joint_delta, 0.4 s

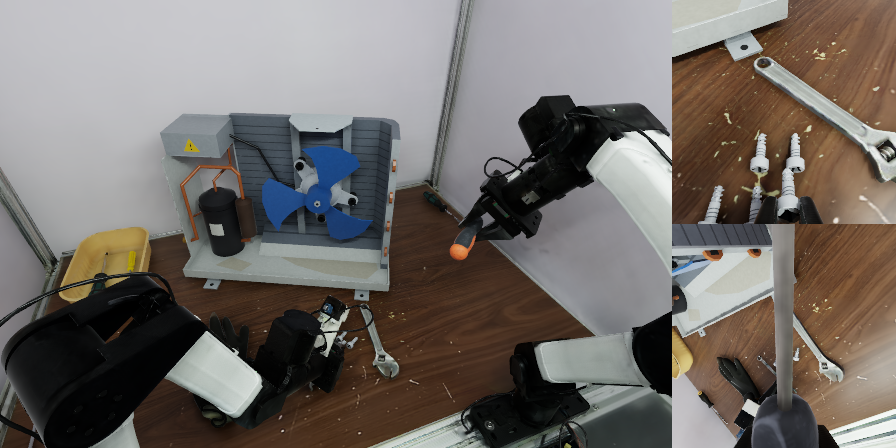R joints -13 57 76 -83 -26 47, 202 -273 277, 44 35 -83, -67 -49 -56, 24. L joints -58 98 27 40 -4 -1, 214 -29 43, 48 -69 -55, -82 -57 -1, 12. Camera -191 114 657, 76 -27 -59, -34 -94 0

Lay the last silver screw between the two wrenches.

R500500500500500500476 L494519477537498497494
